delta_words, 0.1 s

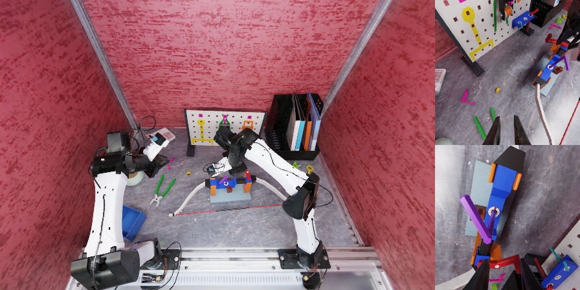R 72 681 423, -6 98 17, -41 -18 89, 34. L -193 584 400, 55 64 54, 70 0 -71, 17. Camera 879, 1 77 63, 100 -2 0

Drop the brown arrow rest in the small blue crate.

R right 15 up 38 away 27 tipaway 8 cw 14 tipleft 6 open 1 L right 2 down 1 away 1 tipnear 1 close 1
